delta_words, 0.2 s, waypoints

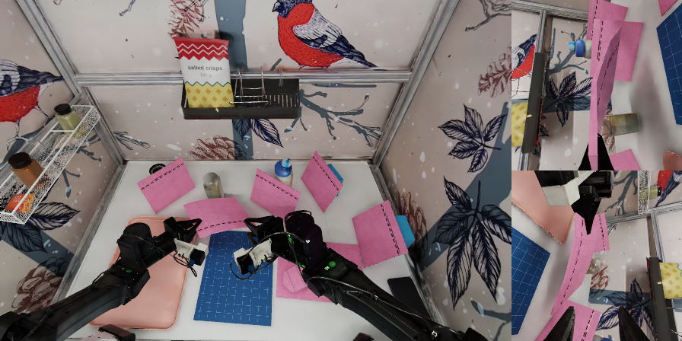R -26 622 355, -75 33 58, -11 -92 37, 42. L -186 688 414, 68 20 71, -6 97 -22, 2. Camera 875, -1 74 67, 100 2 0

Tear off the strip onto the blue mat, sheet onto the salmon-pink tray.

R left 3 up 4 away 1 tipaway 1 ccw 1 tipleft 1 open 1 L right 1 up 30 near 5 tipaway 5 cw 1 tipright 3 close 2
